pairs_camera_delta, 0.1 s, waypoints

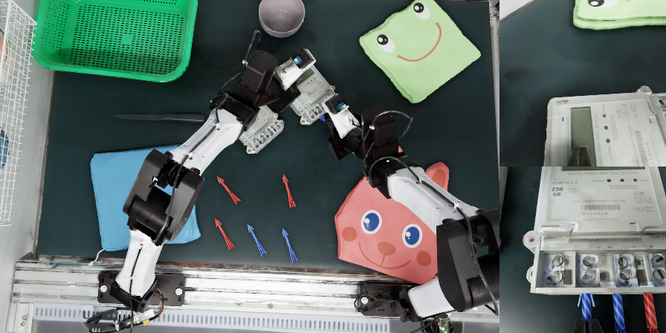R 195 -104 931, -43 -46 78, 80 -60 9, 5. L 114 -210 913, 69 -37 63, 54 83 -10, 0. Camera 940, 0 -13 -99

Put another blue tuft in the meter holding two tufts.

R: position x=-11 y=-14 z=+2 rotation rx=-0.2 ry=-0.1 rz=-0.3 grip=-5 | L: position x=-2 y=+5 z=+8 rotation rx=-1.6 ry=-0.9 rz=+0.7
